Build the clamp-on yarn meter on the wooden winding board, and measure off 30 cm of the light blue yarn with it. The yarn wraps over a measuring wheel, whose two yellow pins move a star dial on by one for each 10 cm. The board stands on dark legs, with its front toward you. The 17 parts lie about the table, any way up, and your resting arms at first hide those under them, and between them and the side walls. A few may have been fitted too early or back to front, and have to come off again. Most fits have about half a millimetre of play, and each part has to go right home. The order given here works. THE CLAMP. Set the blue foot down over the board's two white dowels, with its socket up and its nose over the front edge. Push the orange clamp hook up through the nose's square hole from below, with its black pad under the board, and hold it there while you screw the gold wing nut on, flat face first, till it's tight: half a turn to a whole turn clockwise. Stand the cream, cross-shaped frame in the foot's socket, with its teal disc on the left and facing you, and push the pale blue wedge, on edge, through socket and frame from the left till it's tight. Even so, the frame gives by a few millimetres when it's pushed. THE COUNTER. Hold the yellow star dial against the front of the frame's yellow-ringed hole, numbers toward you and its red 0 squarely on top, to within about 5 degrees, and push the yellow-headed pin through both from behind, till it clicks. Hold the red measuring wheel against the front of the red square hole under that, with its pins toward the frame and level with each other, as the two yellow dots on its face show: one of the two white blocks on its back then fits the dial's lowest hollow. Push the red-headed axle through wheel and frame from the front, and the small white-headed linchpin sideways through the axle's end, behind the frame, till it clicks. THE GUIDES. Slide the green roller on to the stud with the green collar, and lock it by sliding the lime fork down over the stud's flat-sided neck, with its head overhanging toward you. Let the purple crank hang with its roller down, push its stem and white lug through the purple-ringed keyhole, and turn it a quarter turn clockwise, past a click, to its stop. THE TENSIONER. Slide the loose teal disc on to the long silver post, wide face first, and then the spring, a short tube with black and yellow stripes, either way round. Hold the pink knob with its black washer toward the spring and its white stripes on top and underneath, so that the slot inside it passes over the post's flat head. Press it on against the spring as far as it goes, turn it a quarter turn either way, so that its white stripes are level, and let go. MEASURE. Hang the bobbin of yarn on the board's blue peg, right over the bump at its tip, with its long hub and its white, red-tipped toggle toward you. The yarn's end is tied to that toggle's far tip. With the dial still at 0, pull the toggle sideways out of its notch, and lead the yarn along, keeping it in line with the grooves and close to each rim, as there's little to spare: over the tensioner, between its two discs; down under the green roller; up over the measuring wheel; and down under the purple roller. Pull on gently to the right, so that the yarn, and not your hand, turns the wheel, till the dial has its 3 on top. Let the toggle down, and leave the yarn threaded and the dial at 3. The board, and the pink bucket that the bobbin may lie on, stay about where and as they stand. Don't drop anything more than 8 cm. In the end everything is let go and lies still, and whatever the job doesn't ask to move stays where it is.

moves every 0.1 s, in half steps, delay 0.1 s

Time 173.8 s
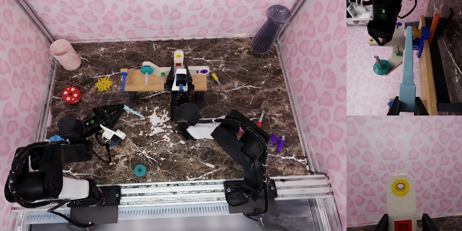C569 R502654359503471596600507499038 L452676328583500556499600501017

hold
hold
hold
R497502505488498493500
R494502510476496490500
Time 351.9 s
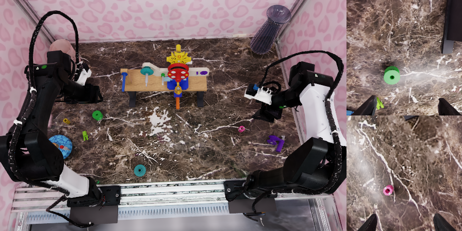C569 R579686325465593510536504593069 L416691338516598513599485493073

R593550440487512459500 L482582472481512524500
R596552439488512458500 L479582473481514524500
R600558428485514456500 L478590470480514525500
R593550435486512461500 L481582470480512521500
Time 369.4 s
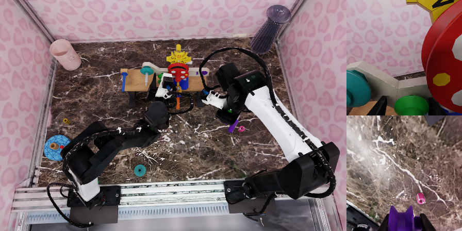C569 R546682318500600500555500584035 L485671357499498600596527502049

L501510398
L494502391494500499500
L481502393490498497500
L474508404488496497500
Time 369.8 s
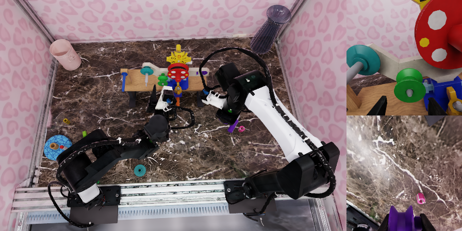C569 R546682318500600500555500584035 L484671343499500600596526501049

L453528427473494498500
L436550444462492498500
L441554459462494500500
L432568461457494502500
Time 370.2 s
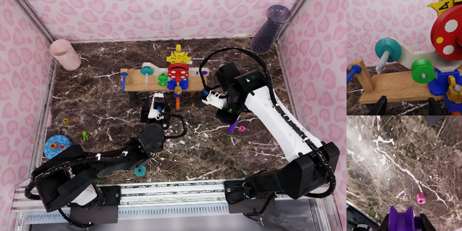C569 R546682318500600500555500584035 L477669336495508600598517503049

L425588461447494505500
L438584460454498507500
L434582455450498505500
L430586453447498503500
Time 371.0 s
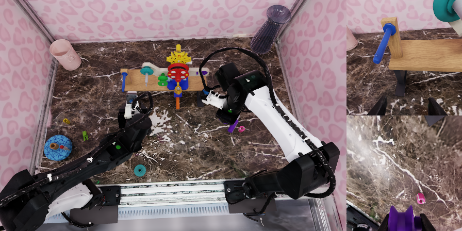C569 R546682318500600500555500584035 L455681332488544589599512508049

L445558452453500497500
L444560450449502495500
L450552455457502497500
L449552450455502494500
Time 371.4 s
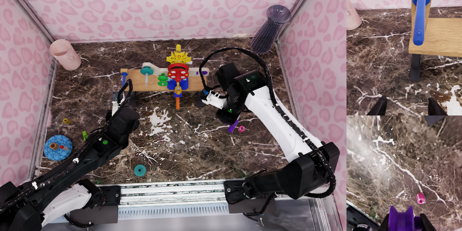C569 R546682318500600500555500584035 L444686329485560578599509512049

L450556448451502491500
L455548454458502493500
L453548450455504494500
L452550448451506491500
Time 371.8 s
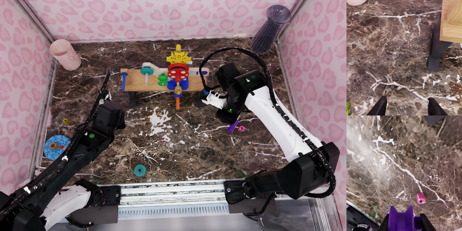C569 R546682318500600500555500584035 L433691326486575564599505516049

L459544452458506493500
L459548449455508494500
L459556444450510490500
L466550449453510492500
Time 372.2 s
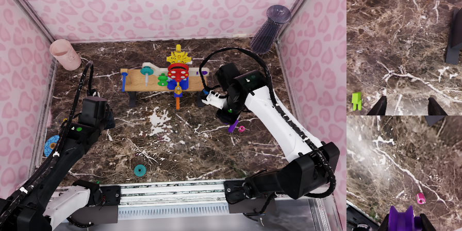C569 R546682318500600500555500584035 L424695324487584552598502521049

L462550447451508491500
L463550445449510488500
L470544449455510489500
L468544445455510489500
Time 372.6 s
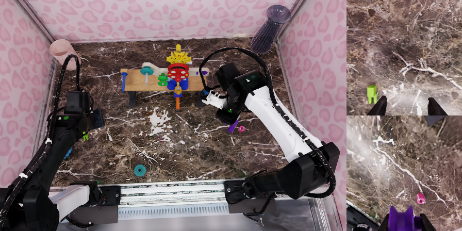C569 R546682318500600500555500584035 L412700321489593535596502526049

L477540446456512487500
L474540447456510487500
L490532452466510491500
L500526451469512490500
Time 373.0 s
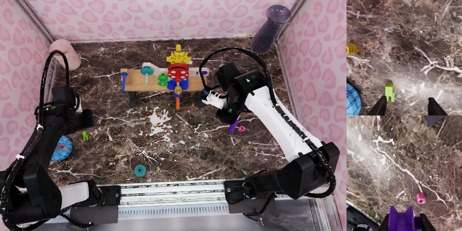C569 R546682318500600500555500584035 L405704319492597521596502528049

L504522455470512491500
L497524458470508491500
L500524458471508490500
L505522456473508491500
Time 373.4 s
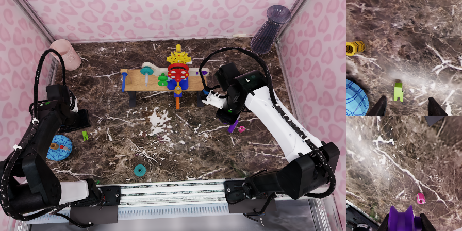C569 R546682318500600500555500584035 L400705318495599514596501528049

L507518458475508492500
L512518458475510492500
L511518460476508490500
L512518461477508491500
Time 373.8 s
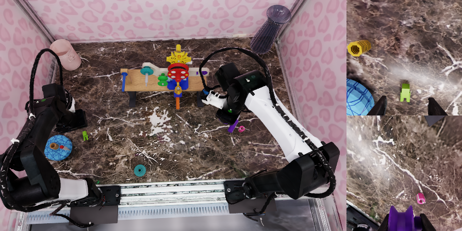C569 R546682318500600500555500584035 L398706317496599509596502529049

L517514461479508492500
L523512462482510491500
L526510465484510492500
L526510465484510492500
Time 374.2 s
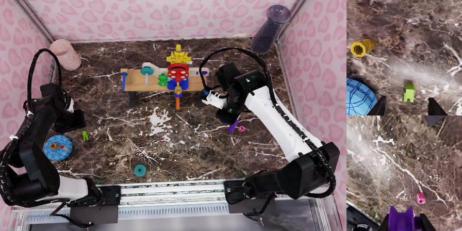C569 R546682318500600500555500584035 L397707316496600507596501529049

L526510465484510492500
L525510466484508492500
L523510470485508493500
L517510475489506495500
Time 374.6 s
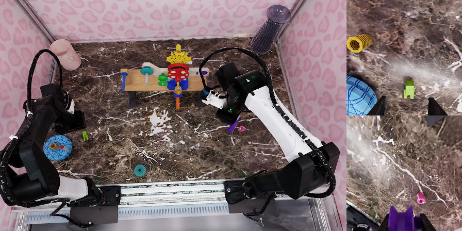C569 R546682318500600500555500584035 L398707314498600504596501527049

L513508482492504498500
L509506489
L505506491
L502504497
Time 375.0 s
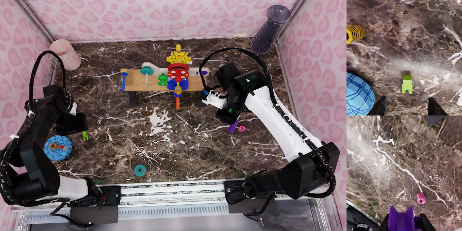C569 R546682318500600500555500584035 L400708312500600500597500526049

hold
hold
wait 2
L498516499
L498530499501498498500
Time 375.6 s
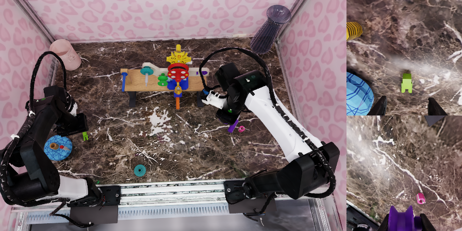C569 R546682318500600500555500584035 L400709311500600499597500525049

L498536499
L497524505
L494516513506498501500
L493514515506498501500
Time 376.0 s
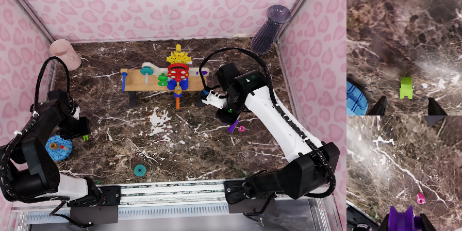C569 R546682318500600500555500584035 L401714310501600498597500525049

L494518510506496501500
L495516509
L495514509
L494514510
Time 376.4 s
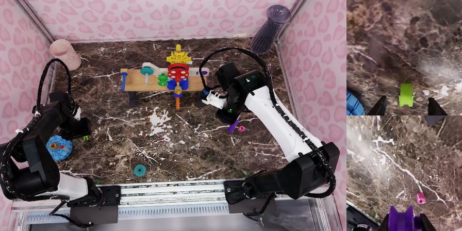C569 R546682318500600500555500584035 L401716310501600498597500525049

L495516509
L495512509
L494504510
L494500510
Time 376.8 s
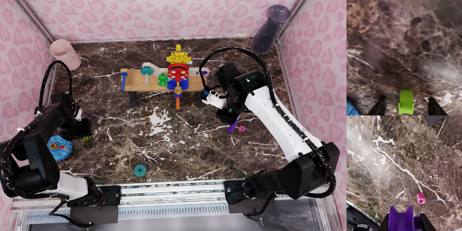C569 R546682318500600500555500584035 L401718310501600498597500525049

L495498509
L497500510
L497500510
L495498509
L494498510
L495498509504498500460
L495498509504498500460
L495498509504498500472
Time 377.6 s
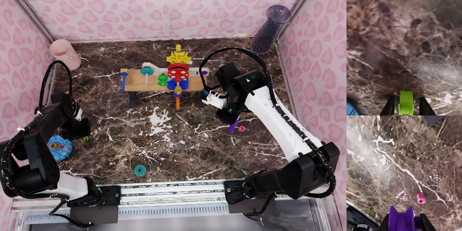C569 R546682318500600500555500584035 L401718310501600499597500525017

L496498507502498501485
L497500505502498501485
L498500503500498500485
L498498503
L498498503
L498498503
L498498503
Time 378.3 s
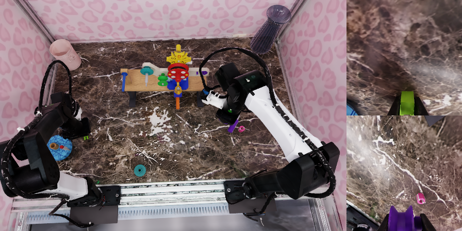C569 R546682318500600500555500584035 L401718311500600500597500526017

hold
hold
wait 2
L499500502502500501514
L499500502502500501513
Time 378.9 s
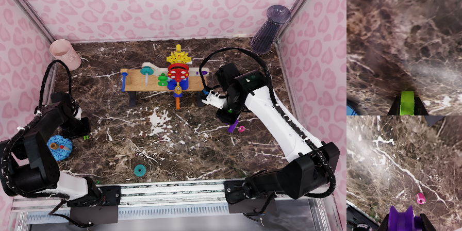C569 R546682318500600500555500584035 L400718311500600500597500526018

L499500502502500501511
L498500499
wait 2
L499496502498498499500
L498494503498496499500
L498496503
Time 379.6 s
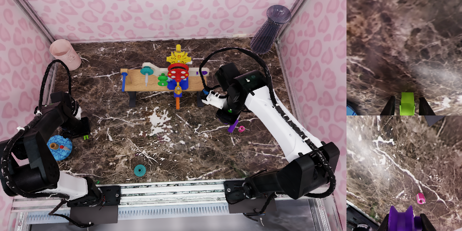C569 R546682318500600500555500584035 L400718312500600501596500527028

L499500502
hold
hold
hold
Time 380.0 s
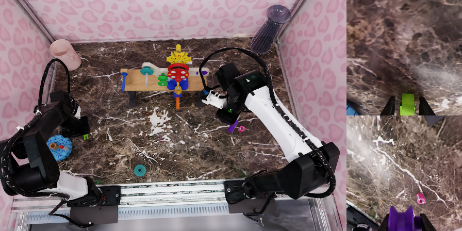C569 R546682318500600500555500584035 L400718312500600501596500528028

hold
L501500498497498498472
L501500498498498499472
L501500498498498499489
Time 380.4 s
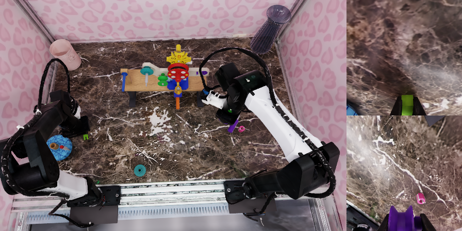C569 R546682318500600500555500584035 L400718313501600500596499528012

L500502496497500501490
L500502496497500501490
hold
hold
